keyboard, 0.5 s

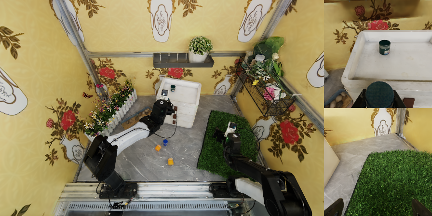R 389 761 449, 21 34 92, 96 9 -25, 93. L 18 594 557, 23 24 94, 97 2 -25, 32. Camera 875, -1 76 65, 100 1 0

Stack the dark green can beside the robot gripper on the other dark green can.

L> d12 f5 w25 i1 e1 x32
